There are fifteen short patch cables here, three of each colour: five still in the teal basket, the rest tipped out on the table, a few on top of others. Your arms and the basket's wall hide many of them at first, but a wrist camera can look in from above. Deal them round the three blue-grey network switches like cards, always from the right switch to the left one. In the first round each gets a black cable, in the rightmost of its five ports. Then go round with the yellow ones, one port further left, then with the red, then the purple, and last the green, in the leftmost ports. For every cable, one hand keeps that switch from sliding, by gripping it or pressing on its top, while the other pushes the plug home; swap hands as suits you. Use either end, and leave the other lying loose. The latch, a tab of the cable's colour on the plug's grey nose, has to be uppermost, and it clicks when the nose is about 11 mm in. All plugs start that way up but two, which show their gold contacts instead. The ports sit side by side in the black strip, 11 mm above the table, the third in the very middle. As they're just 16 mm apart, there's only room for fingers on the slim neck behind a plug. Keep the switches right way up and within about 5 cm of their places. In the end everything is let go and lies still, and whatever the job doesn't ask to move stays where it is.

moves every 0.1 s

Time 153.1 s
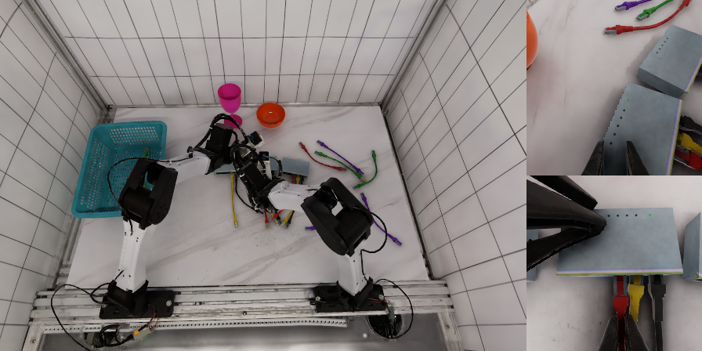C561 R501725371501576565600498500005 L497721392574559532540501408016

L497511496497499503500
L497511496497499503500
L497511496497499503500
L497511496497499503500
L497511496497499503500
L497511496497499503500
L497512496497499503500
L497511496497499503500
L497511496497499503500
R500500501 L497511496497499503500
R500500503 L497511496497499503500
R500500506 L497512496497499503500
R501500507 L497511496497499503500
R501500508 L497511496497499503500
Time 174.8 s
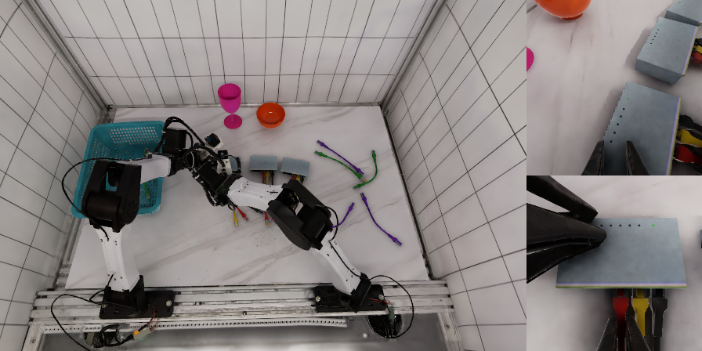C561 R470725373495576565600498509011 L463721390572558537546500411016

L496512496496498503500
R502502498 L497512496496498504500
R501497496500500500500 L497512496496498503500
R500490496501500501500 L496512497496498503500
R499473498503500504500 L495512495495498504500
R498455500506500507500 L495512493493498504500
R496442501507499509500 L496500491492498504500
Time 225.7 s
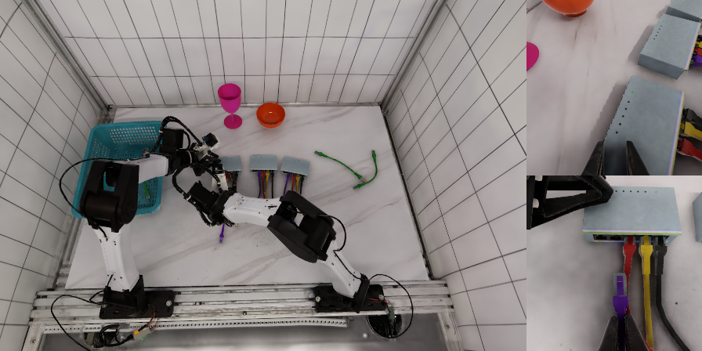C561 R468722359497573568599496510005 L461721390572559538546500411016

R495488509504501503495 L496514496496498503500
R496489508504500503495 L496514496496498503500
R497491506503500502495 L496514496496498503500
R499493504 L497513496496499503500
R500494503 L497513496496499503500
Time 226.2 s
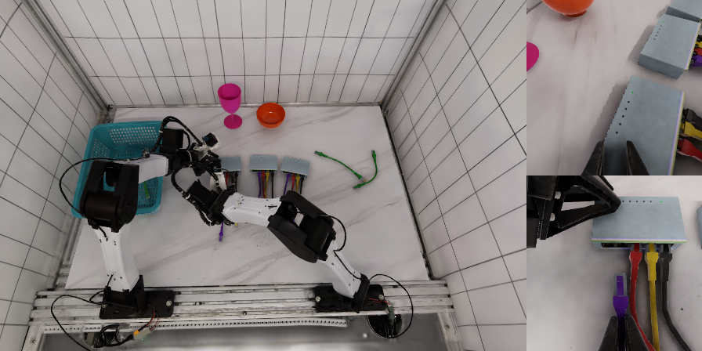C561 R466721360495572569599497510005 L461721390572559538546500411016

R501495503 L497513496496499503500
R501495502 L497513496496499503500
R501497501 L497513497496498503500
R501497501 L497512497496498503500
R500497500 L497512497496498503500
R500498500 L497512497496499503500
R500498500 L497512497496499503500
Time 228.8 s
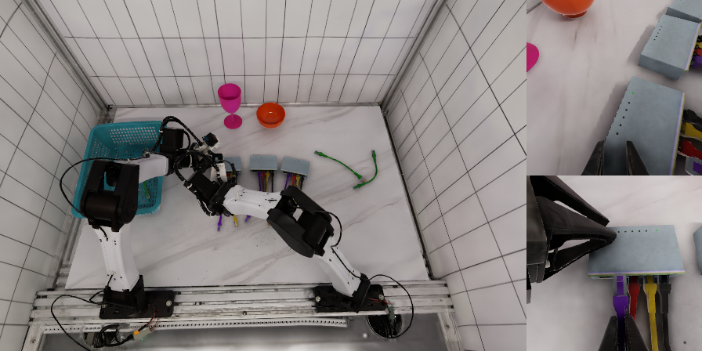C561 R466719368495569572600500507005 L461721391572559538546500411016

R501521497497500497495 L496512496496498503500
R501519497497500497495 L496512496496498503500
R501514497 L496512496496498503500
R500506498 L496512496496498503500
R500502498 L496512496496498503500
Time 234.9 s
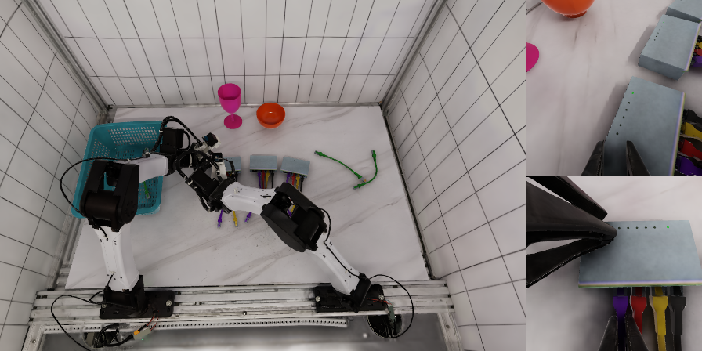C561 R466725372497571570600497507005 L461721391572559538546501411016

L496512496496498503500
L496512496496498503500
L496512496496498503500
L496512496496498503500
L496512496496498503500
L496512496496498503500
R500500501501500501514 L496512496496498503500
R500500500501500501505 L496512496496498503500
L496512496496498503500
R502503495 L496512496496498503500
R501498492499499498500 L496512496496498503500
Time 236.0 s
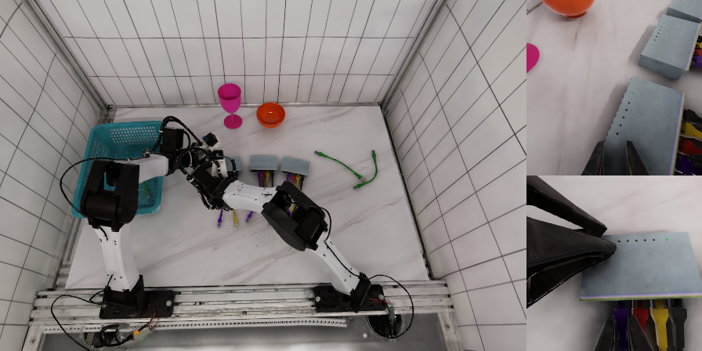C561 R465724374496570572600500506010 L461721391572558538546501411016

R501492493500499499500 L496512496496498503500
R501475496502500502500 L496512494495498504500
R499457497504500505500 L496512492493498504500
R497444498506499508500 L496500491492498504500
R496436499507498510500 L496488489491498504500
R507448500506497508500 L497472494494499503500
R519465502504496505500 L499456498497499502500
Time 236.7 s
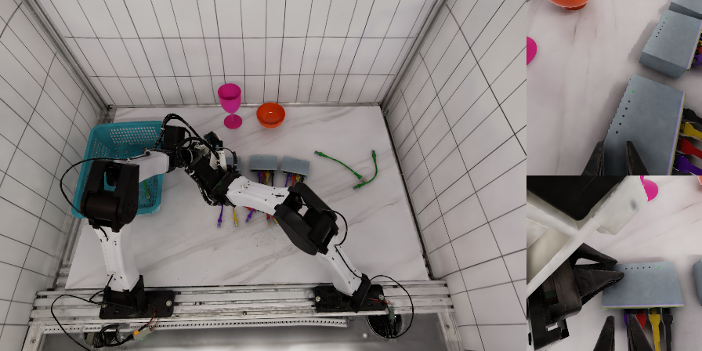C561 R465709375489564576599508508010 L461721390569564535547497412016

R544483502501495501513 L500455500
R564489507499495500513 L502453504504500498500
R578487510499495500508 L504455506508501496500
R579482511501494501500 L505454509510501495500
R576481510501492501500 L506454510511501495500
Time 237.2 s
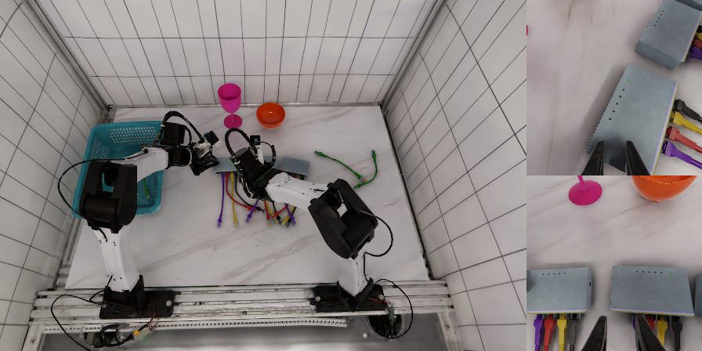C561 R496709380492567574600504506023 L459721388566569531549492413016

R574485508501491501500 L506454510511502495500
R573488508501490501500 L506454510511502495500
R573490508501490500500 L506454510511502495500
R572492508501489500500 L506456511511501495500
R571493508501489500500 L506464509510502495500
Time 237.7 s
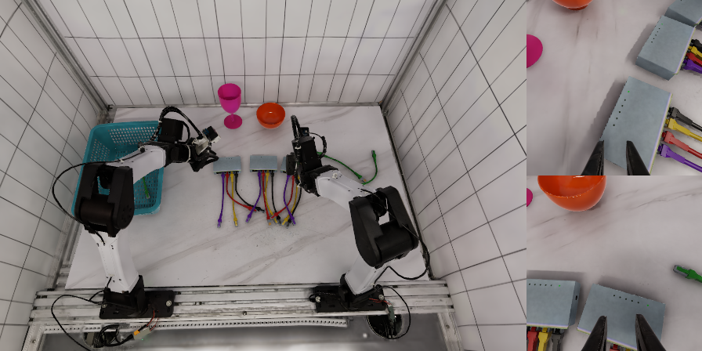C561 R534708386493569572600503506023 L460713390567566535549497413016

R571497507501489500500 L505478505506502496500
R570499506501489500500 L503493502502501497500
R570501506501489500500 L502501500
R569504506500489500500 L500503500
R569508508499489500500 L500504500
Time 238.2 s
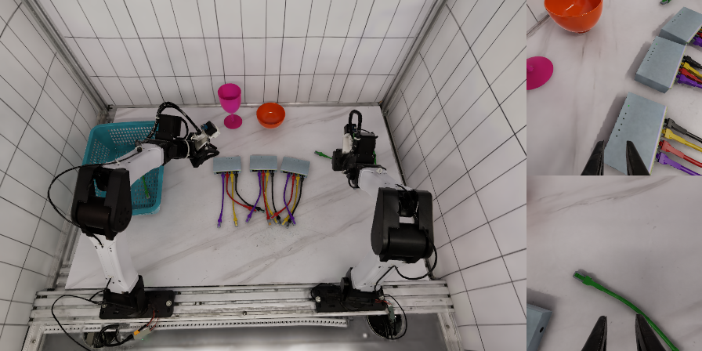C561 R572710390495570571600501505023 L461708391569562536547499412016

R569509510498489500500 L499504500
R568508510498490500500 L499505500
R567508510498492501500 L499505499
R551507509499493501500 L499505499
R537507507500495502500 L499505499
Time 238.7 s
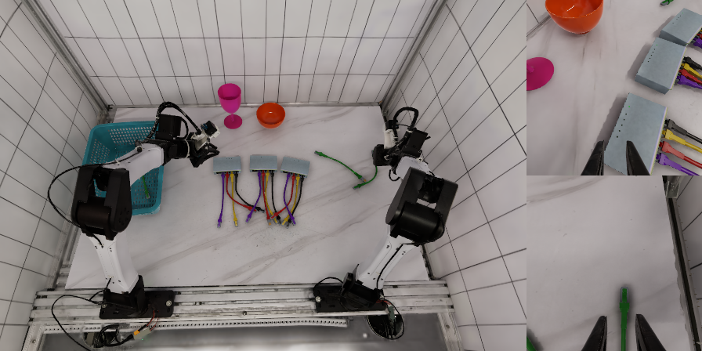C561 R606714397499571571600498504023 L461708391569562537548499412016

R512508502499494503500 L499505499
R496507501499494504500 L500505499
R488505500499494504500 L500505499
R487502500499495504500 L500505499
R488501500500496504500 L499504499
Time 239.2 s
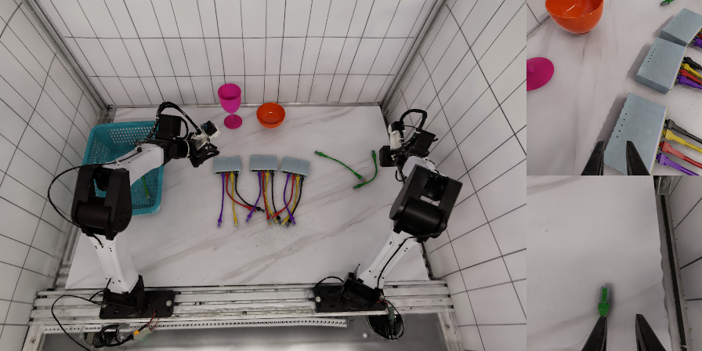C561 R610716397498571570600497506023 L461708391569562537548499412016

R489501499500496504500 L499504499
R489501500500496504500 L499504499
R489501500500496504500 L500503499
R490501499499497504500 L500502499
R492502499499498503500
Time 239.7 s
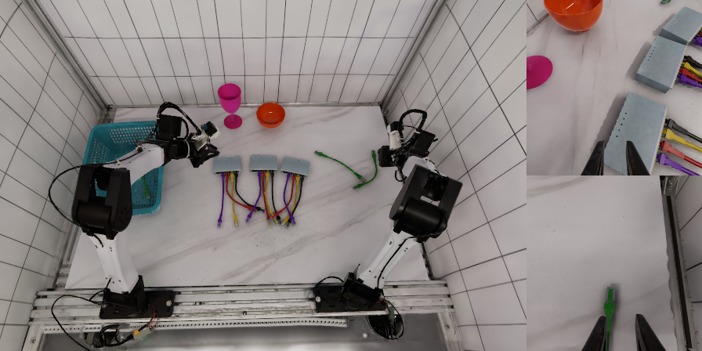C561 R609716397494571570600500508023 L461709391569562536548498412016

R495501499
R497500500
R498500501
hold
hold
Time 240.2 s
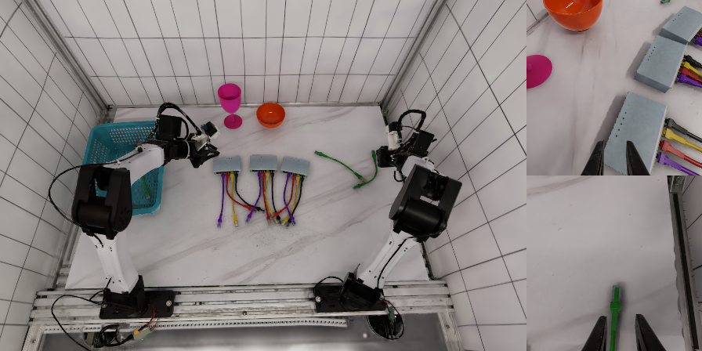C561 R607716397492571570600501509023 L461709391569562536548498412016

hold
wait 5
R501500501501505499500 L508501499500502500500
R502499502503510498500 L517501498500503500500
R498508501503509498500 L541502496499509499500
R493515498503506499500 L562501496499513499500
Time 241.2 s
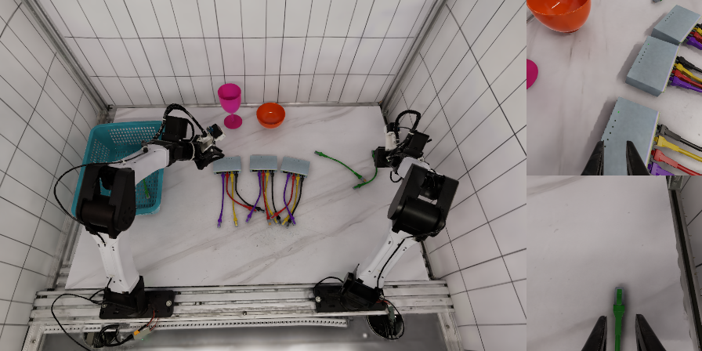C561 R606718397496571570600501505023 L468711389571563532543497410016

R497519497502504499500 L579498497500517498500
R500522498502503499500 L587496495499518498500
R502522498500503499500 L587496493498519498500
R501521496 L586498492497519498500
R501512497 L577498493498517497500
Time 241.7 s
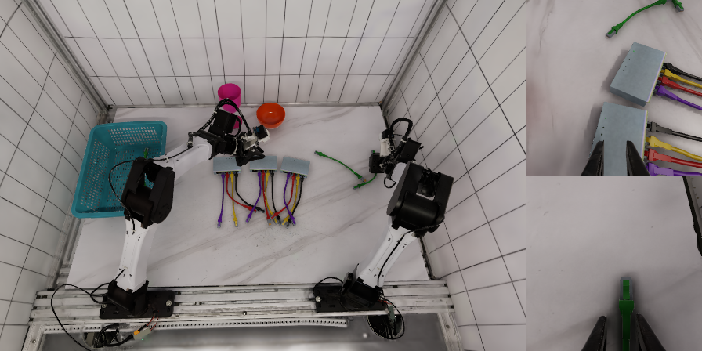C561 R605726396497572570600502503023 L504711389578561514519498402016

R501505498 L570499494499516497500
R502502499 L548497497500511497500
R501502498 L531495500501508497500
R501502498 L511495499500504499500
L502494501500503499500
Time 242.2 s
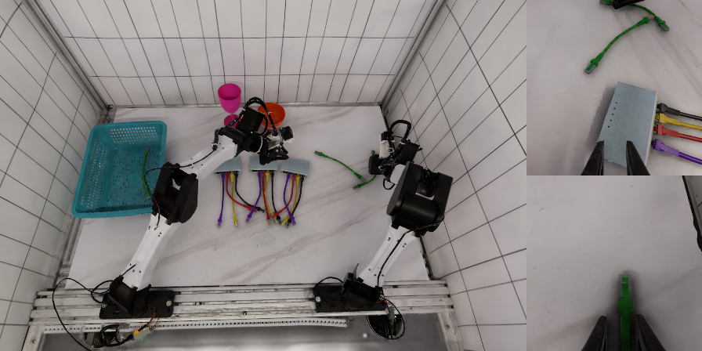C561 R605727396498571570600501502023 L521712389580560505508498400016

L500494500
L501495500
L501496501501502498500
L501497500
L501497501
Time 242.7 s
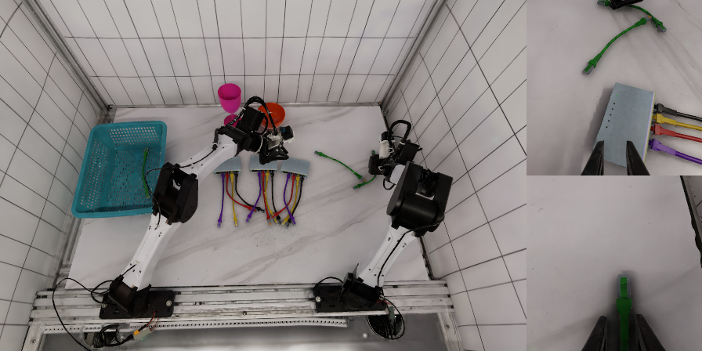C561 R605727396499571571600500501023 L522711389580559504507497400016

L500497501
L500497502
L500498502
L500498502
L500498502
L500498502
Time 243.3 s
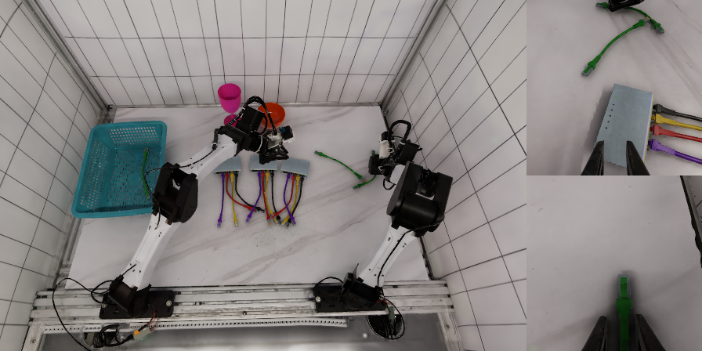C561 R605727396499571571600500501023 L522711389581559503506497400016

L500499502
hold
hold
hold
hold
R499500500499500500477
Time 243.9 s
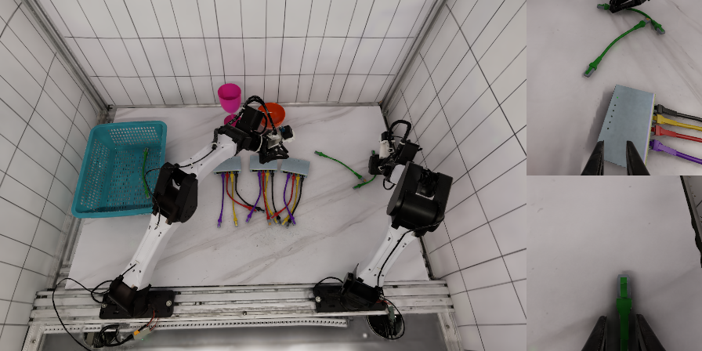C561 R605727396499571571600500501016 L522710389581558504506498400016

R500500500499500500477
R500500499499500500491
R500500499499500500495
R500500499499500501495
R499501498499500501495
R497497494496500502495
R496492490494500503495
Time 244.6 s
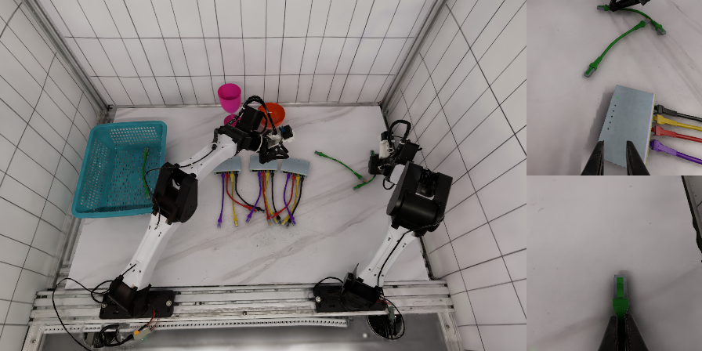C561 R605727395498572570600501501005 L522710389581558504506498400016

R496470489493500503495 L499501499499500501500
R497447491495501503495 L499502498498501501500
R496425498501503499495 L500502502499501501500
R495412502507506496495 L500503504500501500500
R474432491507508497495 L500507503
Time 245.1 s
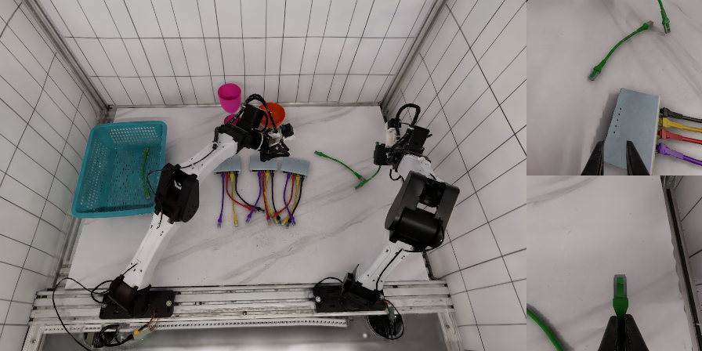C561 R602707393500573568600501499005 L522710391582558505506500400016

R457455480505511498495 L499510501
R439481466502512500495 L499512499
R433495459500513501495 L499513498
R434497458501515500495 L499513497
R438494460503517499495 L499516497
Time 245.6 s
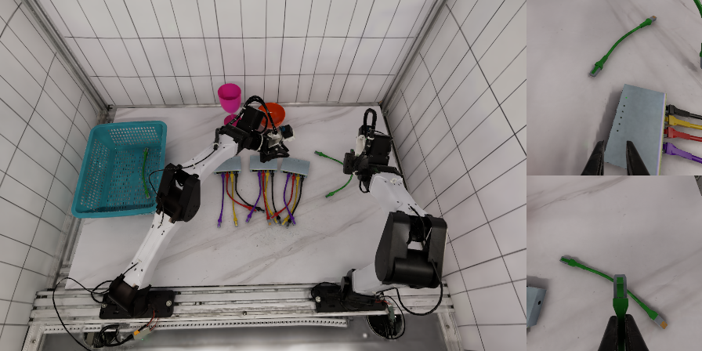C561 R572701378504574567600500494005 L522713392582558505506500400016

R439492461504518499495 L499519496
R441493460504519499495 L499520497
R442494460504519499495 L499520497
R443496459504520499495 L498521497
R442496460504519500495 L498521496
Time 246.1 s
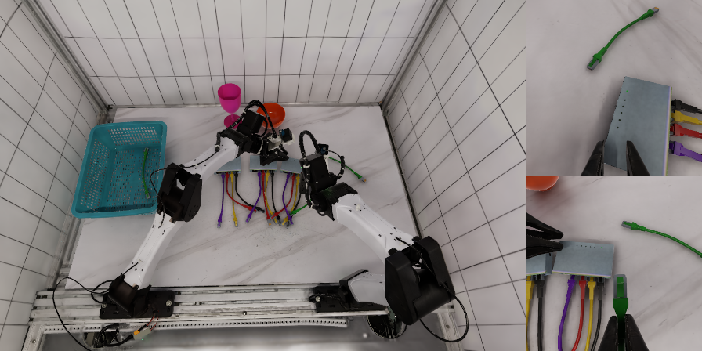C561 R539700360510573567599498487005 L522718392582558505506500400016

R440495463505518500495 L498521496
R438497479506513502495 L498519496
R437502491507508503495 L498518496
R460516510506506503495 L498515496
R477525526506504503495 L498515495
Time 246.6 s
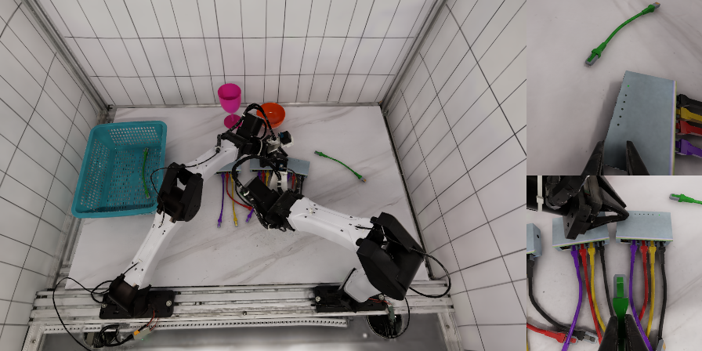C561 R512704351512572568599499485005 L522720392582556505505500400016

R497533536506505502495 L498515494498500503500
R508536541505505501495 L498515494497500503500
R513534533503504499495 L497515494497500503500
R512529525502503499495 L497516494497500503500
R505515516 L497515494497500503500
